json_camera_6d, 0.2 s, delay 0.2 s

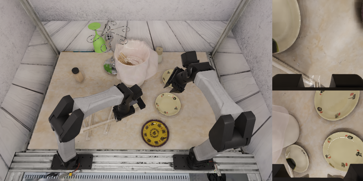R 167 -7 808, -27 15 95, 81 57 14, 38. L -105 158 837, -6 54 84, 47 75 -45, 12. Camera 866, 0 -51 -86
{"right": {"position": [0.167, -0.007, 0.808], "rotation": [0.522, -0.809, 0.272, 0.811, 0.569, 0.138], "gripper": 0.038}, "left": {"position": [-0.105, 0.158, 0.837], "rotation": [0.879, -0.371, 0.299, 0.473, 0.755, -0.454], "gripper": 0.012}}

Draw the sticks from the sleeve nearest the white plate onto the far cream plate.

{"right": {"position": [0.072, 0.043, 0.835], "rotation": [0.794, -0.204, 0.573, 0.474, 0.798, -0.372], "gripper": 0.034}, "left": {"position": [-0.095, 0.145, 0.843], "rotation": [0.886, -0.411, 0.216, 0.464, 0.767, -0.443], "gripper": 0.006}}
